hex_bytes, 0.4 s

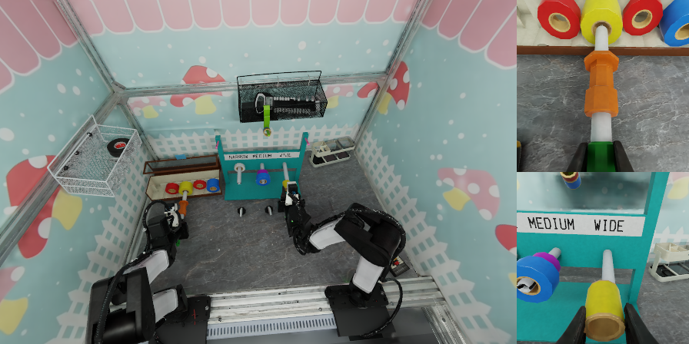R 111 689 478, -6 4 100, 100 -2 6, 32. L -342 791 383, -9 62 78, 99 -2 12, 21. Camera 852, -1 77 64, 100 1 0

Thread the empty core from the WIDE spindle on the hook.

B3971881982368A7D2C458027FB7FE800800800FFF
